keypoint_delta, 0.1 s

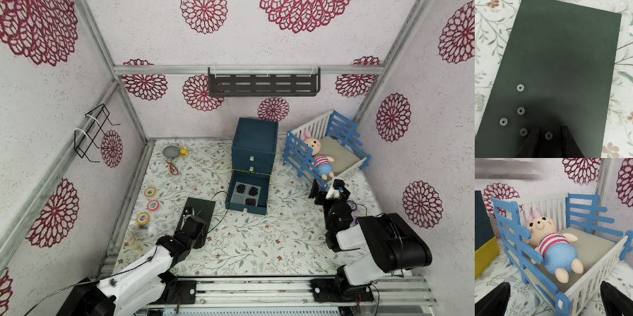R 368 739 478, 14 4 99, 99 1 -14, 94. L -181 863 315, -3 84 55, 100 1 5, 20. Camera 882, 0 77 64, 100 0 0

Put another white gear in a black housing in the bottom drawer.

R500500500500499500500500500 L500500500495500500504500500
